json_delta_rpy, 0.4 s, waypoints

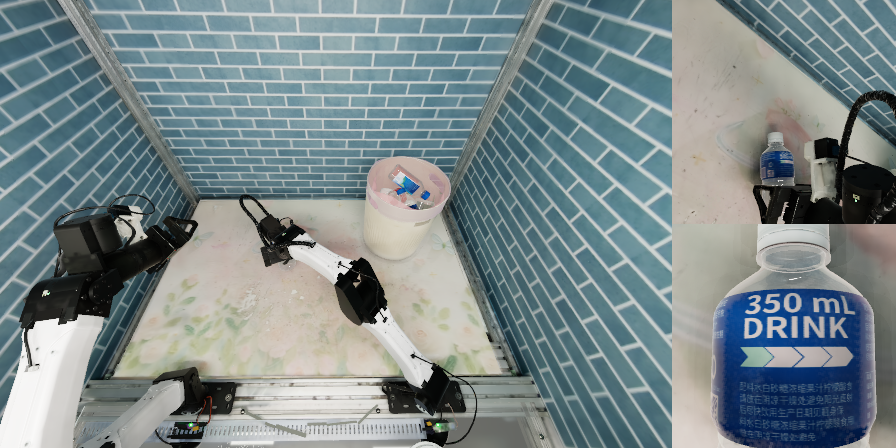R 425 125 47, 40 24 -88, 39 -92 -7, 94. L 298 306 326, 84 -15 -52, 25 -74 62, 94. Camera -55 -60 797, 64 -1 -77, -1 -100 1

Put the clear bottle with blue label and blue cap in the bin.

{"right": {"position": {"x": 13.9, "y": 7.4, "z": -25.8}, "rotation": {"roll": 0.8, "pitch": -0.5, "yaw": 0.1}, "grip": 1.00}, "left": {"position": {"x": 0.2, "y": 0.0, "z": 0.0}}}
